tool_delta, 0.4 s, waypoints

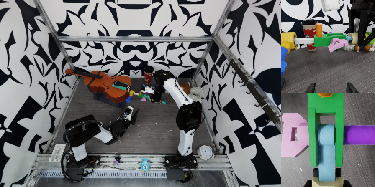R 99 727 512, -26 96 8, 33 1 94, 33. L -30 743 432, 49 -2 87, 87 1 -49, 35. Camera 897, 1 79 61, 100 -1 0

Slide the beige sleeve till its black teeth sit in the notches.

R494500512501514501497 L500500500499500500501
